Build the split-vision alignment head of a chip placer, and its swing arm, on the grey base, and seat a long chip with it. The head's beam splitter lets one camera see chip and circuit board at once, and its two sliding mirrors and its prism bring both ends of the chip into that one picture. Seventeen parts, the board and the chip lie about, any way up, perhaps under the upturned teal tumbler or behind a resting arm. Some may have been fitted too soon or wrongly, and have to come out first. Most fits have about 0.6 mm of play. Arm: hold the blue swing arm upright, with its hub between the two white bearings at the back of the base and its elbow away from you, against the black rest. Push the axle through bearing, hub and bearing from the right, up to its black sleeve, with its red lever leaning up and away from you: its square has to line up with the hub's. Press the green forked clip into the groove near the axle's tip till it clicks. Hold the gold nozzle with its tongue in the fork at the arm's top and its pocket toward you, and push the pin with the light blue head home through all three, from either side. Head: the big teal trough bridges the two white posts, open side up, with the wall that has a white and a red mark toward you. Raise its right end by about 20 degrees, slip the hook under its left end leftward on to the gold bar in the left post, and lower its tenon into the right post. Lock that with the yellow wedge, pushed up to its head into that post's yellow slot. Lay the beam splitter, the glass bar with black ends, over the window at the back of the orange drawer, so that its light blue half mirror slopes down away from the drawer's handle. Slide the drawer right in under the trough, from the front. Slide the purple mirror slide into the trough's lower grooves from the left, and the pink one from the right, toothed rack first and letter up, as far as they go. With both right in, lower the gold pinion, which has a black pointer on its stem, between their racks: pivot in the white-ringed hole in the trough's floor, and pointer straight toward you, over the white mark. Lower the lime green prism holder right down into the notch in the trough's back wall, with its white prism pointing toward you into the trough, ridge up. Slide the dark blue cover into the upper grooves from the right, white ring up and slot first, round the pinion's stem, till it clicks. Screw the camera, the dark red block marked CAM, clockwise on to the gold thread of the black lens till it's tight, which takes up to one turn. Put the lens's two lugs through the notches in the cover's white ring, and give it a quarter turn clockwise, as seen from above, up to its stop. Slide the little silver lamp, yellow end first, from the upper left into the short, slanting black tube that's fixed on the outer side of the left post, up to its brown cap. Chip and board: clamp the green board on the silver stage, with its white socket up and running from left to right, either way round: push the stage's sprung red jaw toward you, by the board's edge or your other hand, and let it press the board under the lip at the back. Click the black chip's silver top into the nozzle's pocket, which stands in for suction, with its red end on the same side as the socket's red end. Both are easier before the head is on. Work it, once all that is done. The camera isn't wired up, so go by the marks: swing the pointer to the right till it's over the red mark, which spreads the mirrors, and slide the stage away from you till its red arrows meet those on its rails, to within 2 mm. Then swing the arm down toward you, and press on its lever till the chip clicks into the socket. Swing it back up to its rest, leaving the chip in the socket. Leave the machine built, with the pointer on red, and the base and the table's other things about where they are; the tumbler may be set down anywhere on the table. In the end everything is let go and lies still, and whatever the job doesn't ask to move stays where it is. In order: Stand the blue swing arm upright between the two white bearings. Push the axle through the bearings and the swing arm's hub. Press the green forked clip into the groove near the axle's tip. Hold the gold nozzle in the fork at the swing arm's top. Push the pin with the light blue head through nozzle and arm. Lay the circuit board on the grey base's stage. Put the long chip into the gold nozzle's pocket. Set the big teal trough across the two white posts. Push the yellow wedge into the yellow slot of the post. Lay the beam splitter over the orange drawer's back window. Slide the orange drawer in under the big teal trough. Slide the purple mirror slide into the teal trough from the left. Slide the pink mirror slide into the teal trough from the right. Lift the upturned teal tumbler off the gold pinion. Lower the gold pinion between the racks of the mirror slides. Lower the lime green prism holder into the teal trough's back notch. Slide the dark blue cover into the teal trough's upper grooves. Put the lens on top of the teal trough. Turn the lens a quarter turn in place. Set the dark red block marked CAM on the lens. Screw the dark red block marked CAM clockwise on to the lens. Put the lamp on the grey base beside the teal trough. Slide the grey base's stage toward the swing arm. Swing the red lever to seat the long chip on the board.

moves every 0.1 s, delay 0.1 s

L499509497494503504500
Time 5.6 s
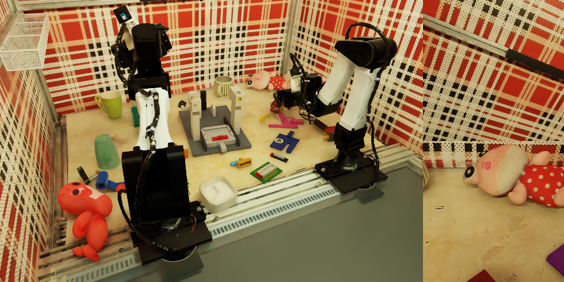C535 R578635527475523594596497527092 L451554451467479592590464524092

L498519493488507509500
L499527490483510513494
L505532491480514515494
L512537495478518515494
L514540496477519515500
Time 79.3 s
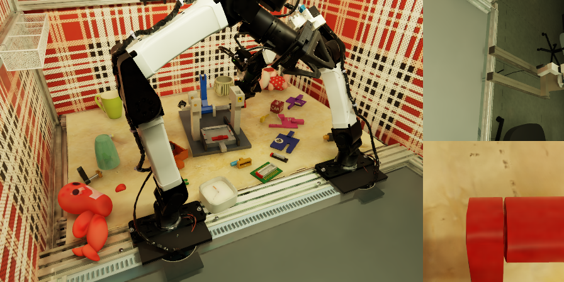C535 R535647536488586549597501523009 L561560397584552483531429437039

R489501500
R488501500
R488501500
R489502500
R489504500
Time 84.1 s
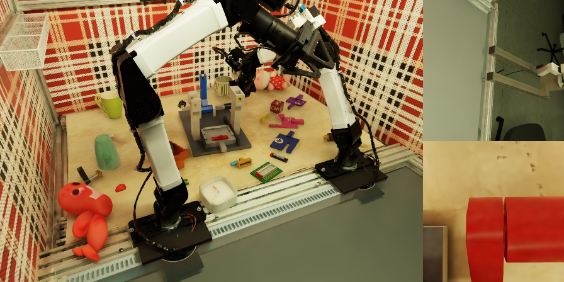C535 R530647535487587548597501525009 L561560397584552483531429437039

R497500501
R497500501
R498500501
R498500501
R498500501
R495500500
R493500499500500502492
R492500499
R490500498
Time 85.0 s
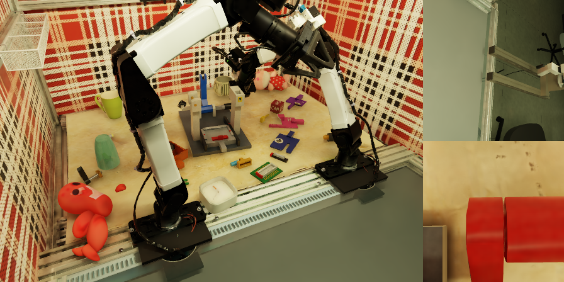C535 R530647535488587548597500524009 L561560397584552483531429437039

R488500498
R486500497500499503492
R485501497500499504492
R485501497500499504492
R485502497500499504492
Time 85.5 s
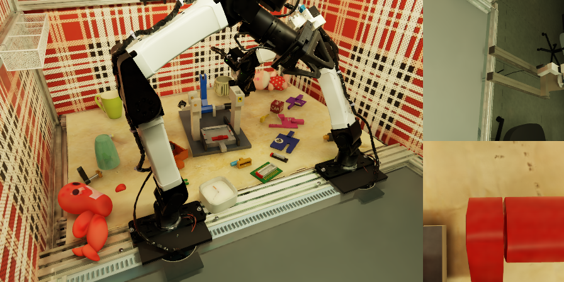C535 R530646535490587548597498524009 L561560397584552483531429437039

R485502497500499505492
R485502497500499505492
R485502497500499505492
R485502497500499505492
R485502497500499505492
R485502497500498505492
R485502497500498505492
R485502497500498505492
R485502497500498505492
R485502497500498505492
R485502497500498505492
R487502498501498507492
R490501500502498508492
R488501498503498509492
R486499496505497509492
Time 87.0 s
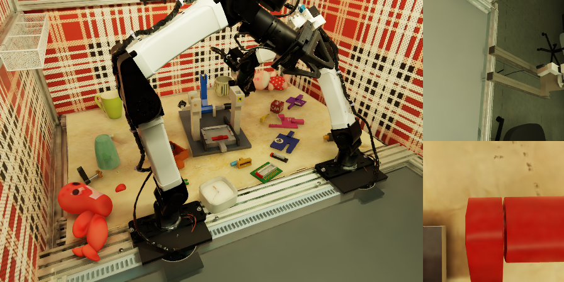C535 R530646535490587549597499523009 L561560397584552483531429437039

R487498496506497509492
R488496496508497508492
R493494497508498506492
R498494498507498503492
R503493501503498501492
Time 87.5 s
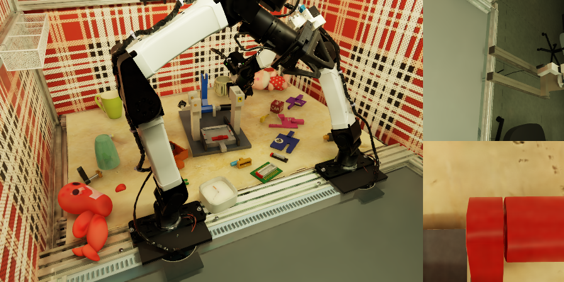C535 R526648534482583553597505524009 L561560397584552483531429437039

R504494503500498500492
R504494503498498499492
R504494503497499498492
R504495503497498498492
R504495502498498499492
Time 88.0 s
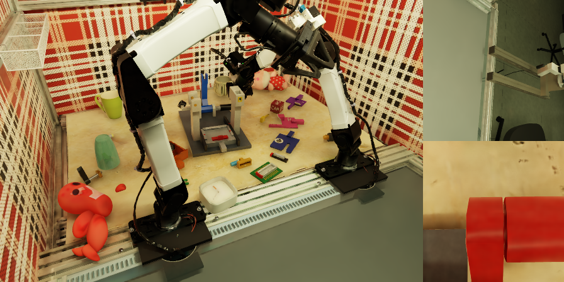C535 R526647534483583552597505524009 L561560397584552483531429437039

R504495502
R504495502
R504495502
R503495501
R503495501
R503495501
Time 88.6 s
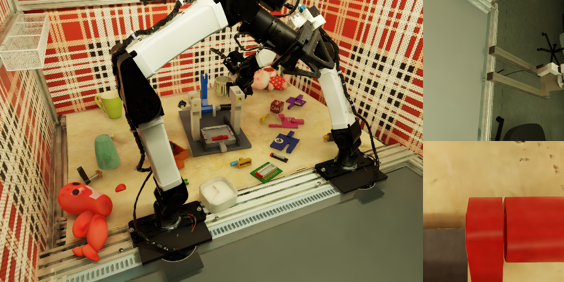C535 R526647534483584551597505525009 L561560397584552483531429437039

R502495500
R502496500
R502496500
R502496499
R501496499
R502496499
R501496499
R501497499
R502497499
R502497499
R501497499
R501497499
R498498497500501498492
R494499495500501497492
R492499495500501497492
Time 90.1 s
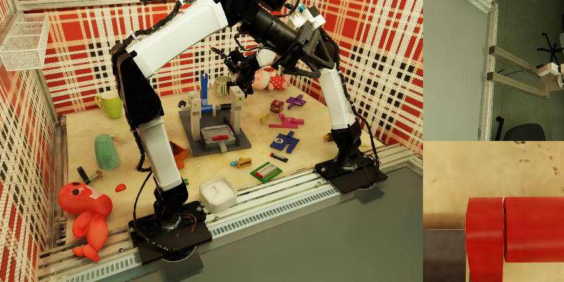C535 R526647534483584551597505526009 L561560397584552483531429437039

R490500496
R487503496
R484504496
R481505496
R478506495499500503492
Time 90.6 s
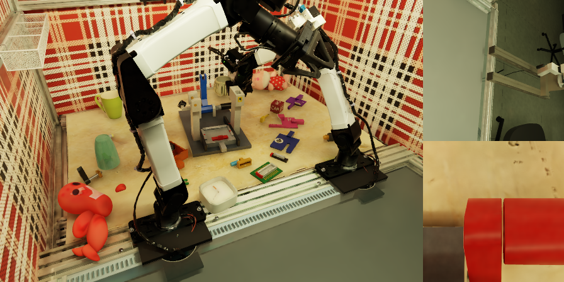C535 R526645534487585552597499525009 L561560397584552483531429437039

R478506495499500504492
R476507495499500505492
R473507494498500505492
R473507494498500506492
R470507493499499507492
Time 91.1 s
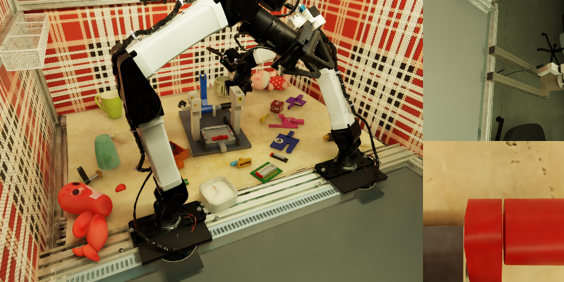C535 R526645534490585552597497524009 L561560397584552483531429437039

R467506492499499508492
R467506492499499508492
R467506492499499508492
R467506493499498509492
R467506493499498509492
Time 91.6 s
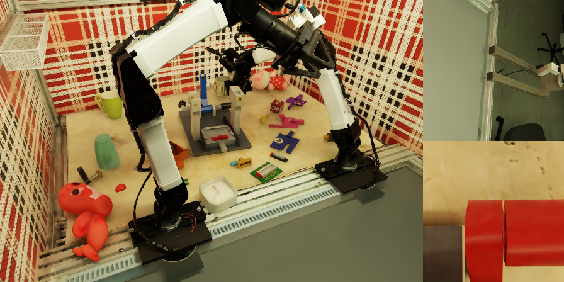C535 R526645534491585551597496524009 L561560397584552483531429437039

R467506492499498509492
R467506493499498509492
R468506493499498509492
R468506493499498510492
R468506493499498510492
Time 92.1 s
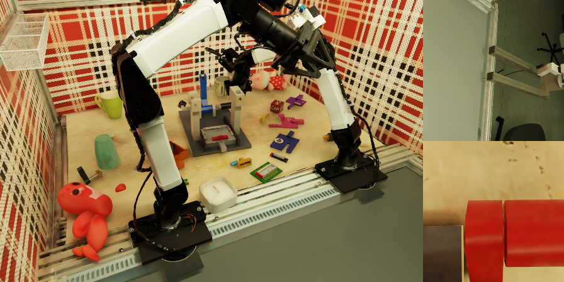C535 R526645534492585551597495523009 L561560397584552483531429437039

R468506493499498510492
R468506493499498510492
R468506493499498510492
R468506493499498510492
R468506493499498510492
R500500500500500500492
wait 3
R499502500500499502492
R500504502500499504492
R499506502500498506492
R498507502499498508492
R496505500501497507492
R497503499502498505492
R499501498503498504492
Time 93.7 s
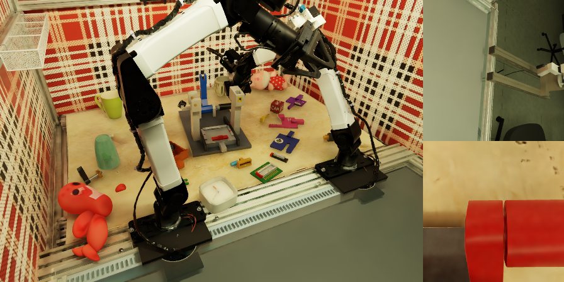C535 R525646534486585551597501525009 L561560397584552483531429437039

R499500498503498504492
R499500498503499503492
R498499498504499503492
R498499499502499502492
R500499501500499501492
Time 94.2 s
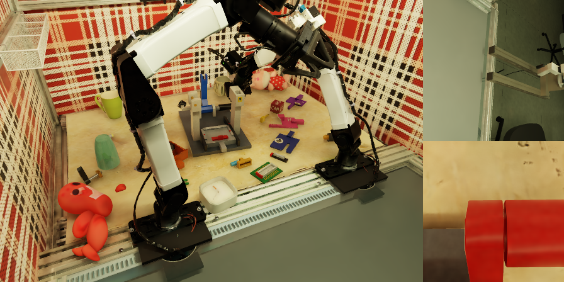C535 R524647534484583553597502525009 L561560397584552483531429437039

R499500501498499500492
R498500500496499500492
R496500499498499501492
R494502498500499502492
R494503499499499502492
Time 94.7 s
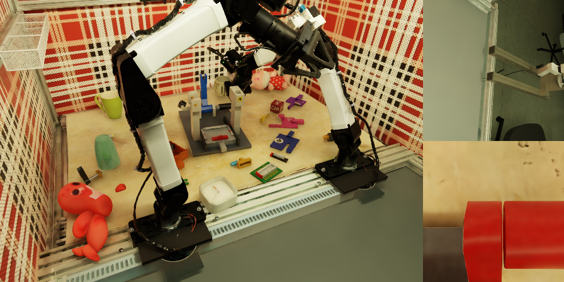C535 R524646533485584553597501525009 L561560397584552483531429437039

R495503501497500501492
R495503501497500501492
R495503501
R495503500
R495503500
R495503500
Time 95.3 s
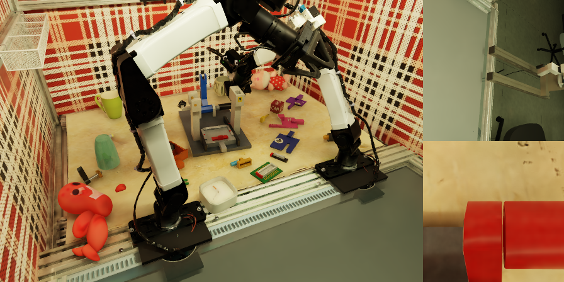C535 R524646533486584552597501525009 L561560397584552483531429437039

R495503500
R495503500
R495503500
R495503500
R495503500
R495502500
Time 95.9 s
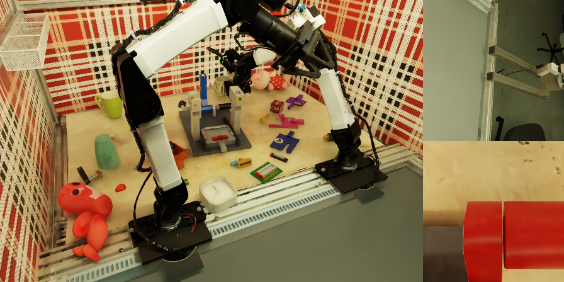C535 R524646533485585551597502525009 L561560397584552483531429437039

R496502501
R498501501
R498500501
hold
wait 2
R495500499503500501492
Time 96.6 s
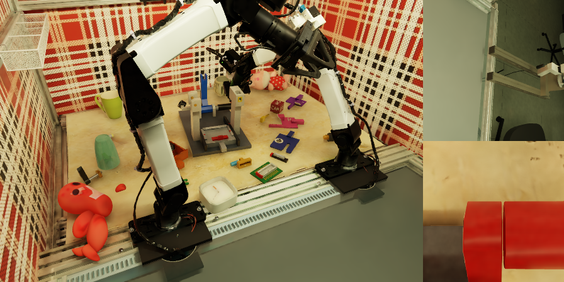C535 R523646533484585550597503525009 L561560397584552483531429437039

R492499497504500501492
R491499497505500501492
R493499497505500501492
R496500498505500502492
R499500500502500501492
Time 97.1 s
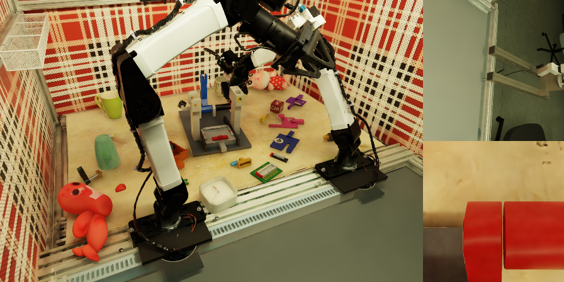C535 R520646532483583553597503526009 L561560397584552483531429437039

R502500501500501500492
R501500501498501499492
R500500501497501499492
R498500499498500499492
R497500498501500500492
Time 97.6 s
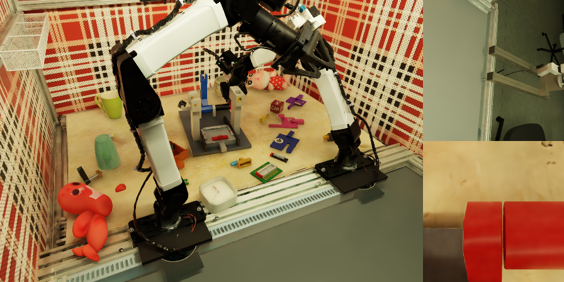C535 R520646532484584552597503526009 L561560397584552483531429437039

R498500499500500500492
R498500501498501500492
hold
hold
R498501500
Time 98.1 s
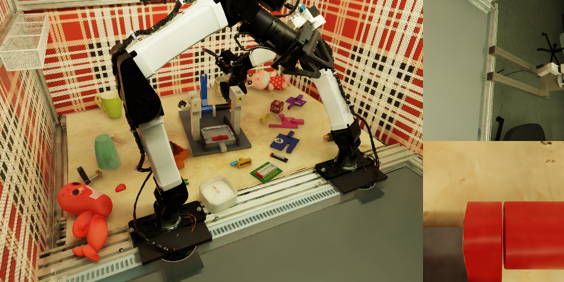C535 R520646532484585551597502525009 L561560397584552483531429437039

R498500501
hold
hold
hold
hold
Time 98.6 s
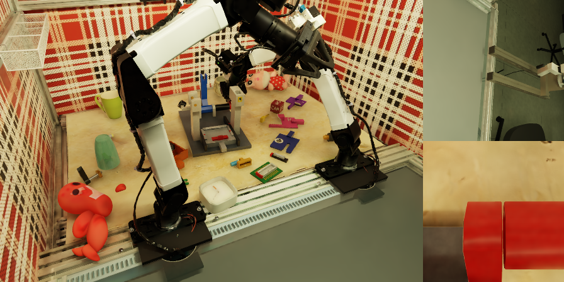C535 R520646532485585550597502525009 L561560397584552483531429437039

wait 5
R498500501501500501532
R498500500501500501532
R501503499500499498524
R515514493498498490500
R515514493498497490500
R515514493498497490500
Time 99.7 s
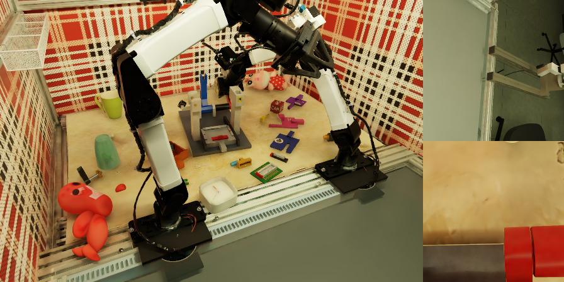C535 R515643534478582553597512523040 L561560397584552483531429437039

R515514493498498490500
R515514493498499491500
R515513493498500491500
R514512493497500493500
R513509495497501494500
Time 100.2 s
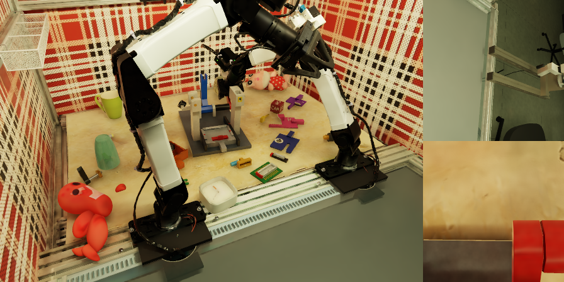C535 R515644533479582552596508527040 L561560397584552483531429437039

R512508497497501495500
R511504499498502496500
R508503501499502497500
R507501502
R505500503
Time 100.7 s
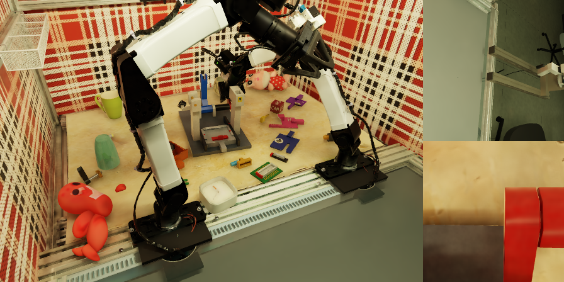C535 R517646531481585550596505527040 L561560397584552483531429437039

R503499503
R501499503
R501499503
R500499502
R500499502
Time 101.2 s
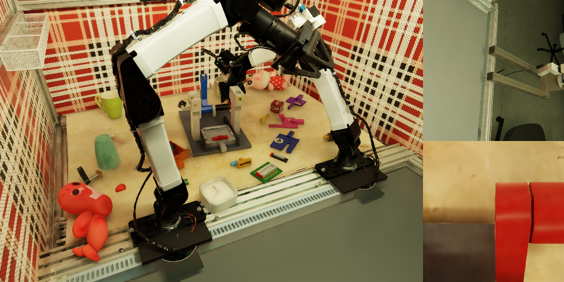C535 R518646531483585550596504527040 L561560397584552483531429437039

R500499502
hold
R499499502
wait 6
R500487492
R501474483500499501500
R499453475500491499500
R498433470500484498500
R493422466500478497500
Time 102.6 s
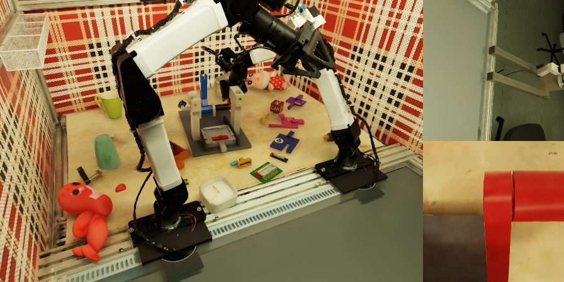C535 R519639528483585549596503529040 L561560397584552483531429437039

R490422462499474497500
R490438450497472494500
R490453439495471491500
R490473434494473490500
R490485436494476491500
